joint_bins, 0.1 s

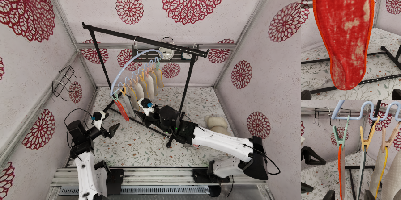R joints 63 82 69 5 11 -4, 236 105 363, 61 78 -14, 79 -60 12, 36. L joints 29 39 28 -15 68 23, 242 262 250, 75 -64 -17, -65 -76 2, 93. Camera -121 49 865, 64 0 -77, -1 -100 0

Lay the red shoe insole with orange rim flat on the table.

131 135 133 130 130 128 97 127 128 128 128 128 128 254
